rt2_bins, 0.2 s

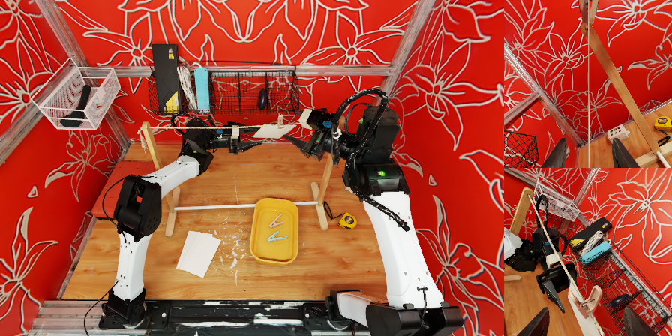R 330 -151 483, 58 81 -5, 69 -46 55, 59. L 441 -66 343, -5 -99 15, -83 -4 -56, 40. Camera -124 -54 871, 64 1 -77, 1 -100 -1

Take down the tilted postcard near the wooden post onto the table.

0 129 128 128 128 127 128 98 129 129 128 127 128 129 149
